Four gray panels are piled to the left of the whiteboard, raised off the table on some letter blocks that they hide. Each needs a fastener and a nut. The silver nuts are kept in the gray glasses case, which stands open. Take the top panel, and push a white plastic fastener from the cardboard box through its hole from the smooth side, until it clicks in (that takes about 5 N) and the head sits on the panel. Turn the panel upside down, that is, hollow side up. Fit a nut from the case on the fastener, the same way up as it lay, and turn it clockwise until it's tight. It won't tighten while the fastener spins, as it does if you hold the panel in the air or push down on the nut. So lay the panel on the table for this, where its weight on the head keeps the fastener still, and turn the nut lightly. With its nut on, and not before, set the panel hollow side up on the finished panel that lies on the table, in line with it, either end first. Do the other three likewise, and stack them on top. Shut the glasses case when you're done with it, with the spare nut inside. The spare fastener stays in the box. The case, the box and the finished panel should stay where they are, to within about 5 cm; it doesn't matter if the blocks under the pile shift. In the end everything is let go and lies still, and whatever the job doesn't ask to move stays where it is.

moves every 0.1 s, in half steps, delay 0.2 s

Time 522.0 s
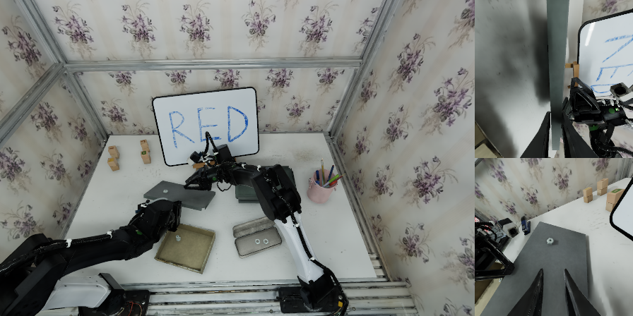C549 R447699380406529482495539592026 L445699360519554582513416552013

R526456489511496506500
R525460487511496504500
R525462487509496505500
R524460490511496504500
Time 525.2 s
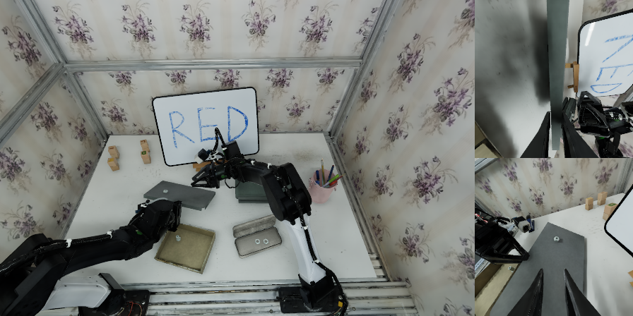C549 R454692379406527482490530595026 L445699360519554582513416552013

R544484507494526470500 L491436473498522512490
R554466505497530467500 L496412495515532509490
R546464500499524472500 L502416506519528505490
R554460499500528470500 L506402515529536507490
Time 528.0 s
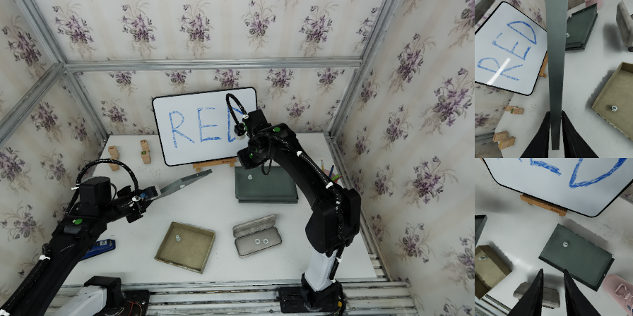C549 R505665382474588540585500553026 L432671351553553567535559427013

R498504501 L537396551592544517490
R498504501 L543396549589540503490
R498504501 L541406545584540497490
R498504501 L540410544585540494490
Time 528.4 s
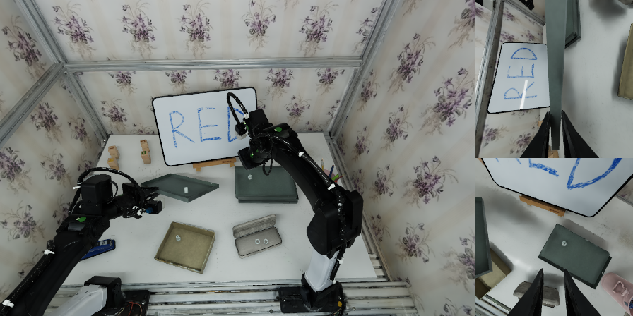C549 R505664381475588541585500552026 L434670355558544568502583445013

R498504501 L539420540585540494490
L539424535585540494490
L539424529586540493490
L537422525589540494490
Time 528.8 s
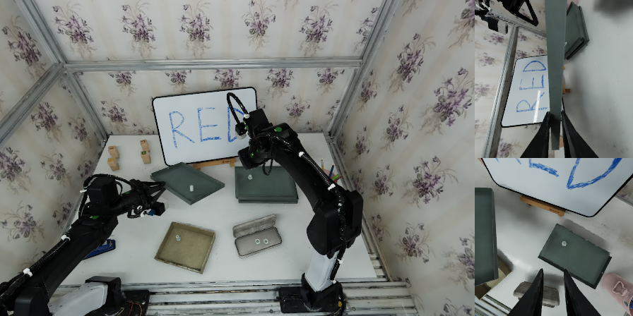C549 R505664381475588541585500552026 L439671361569529566499592461013

L529432518578534495490
L520436511566526496490
L513442505554520499490
L509448505545516498490
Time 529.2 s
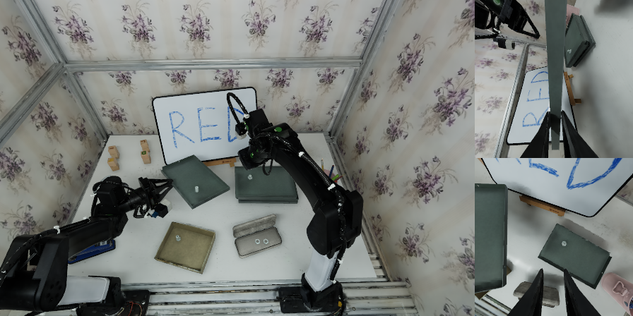C549 R505664381475588541585500552026 L443674366579514559499598478013

L507456506537512499490
L505462507532510499490
L503464507530508498490
L503466507528506499490
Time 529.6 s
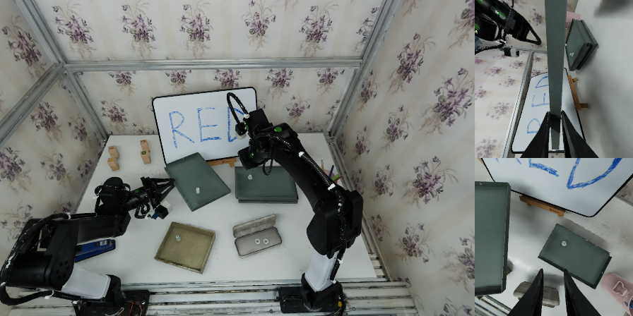C549 R505664381475588541585500552026 L445675367583508555499599486013

L502468510526506500490
L501464508526504500490
L501462508526504500490
L501456506529504501490
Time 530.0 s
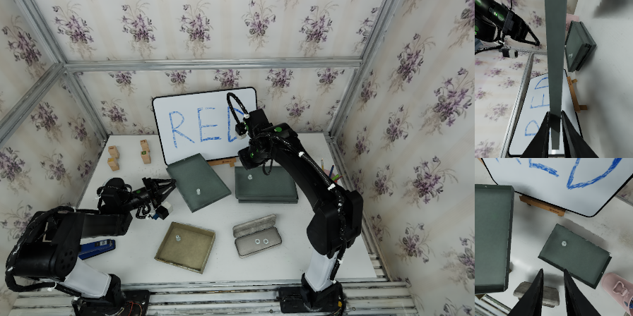C549 R505664381475588541585500552026 L445677367584508554500599486013

L501456506529504501490
L501456506527504502490
L501456506526502500490
L501460506524502501490
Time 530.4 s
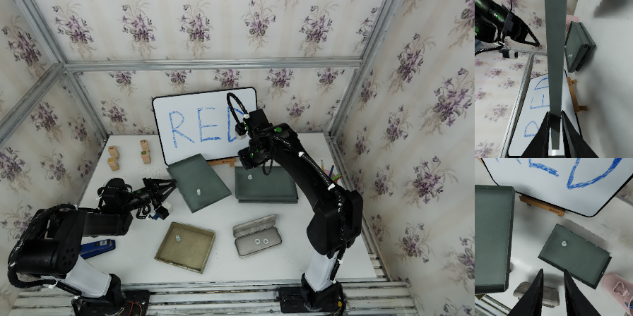C549 R505664381475588541585500552026 L445677368585507553500599487013

L499464507522500501490
L499472507516500502490
L498484505509500501490
L499494503
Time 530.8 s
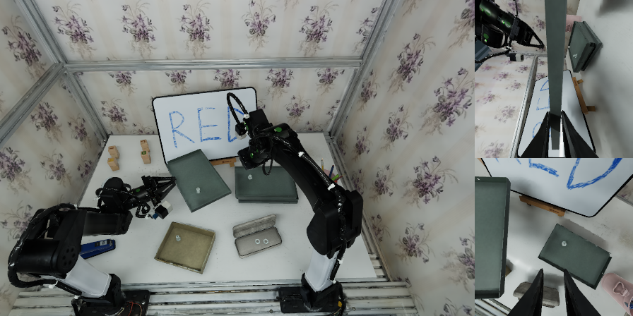C549 R505664381475588541585499552026 L446674368585503552500600494013

hold
hold
hold
L500504500
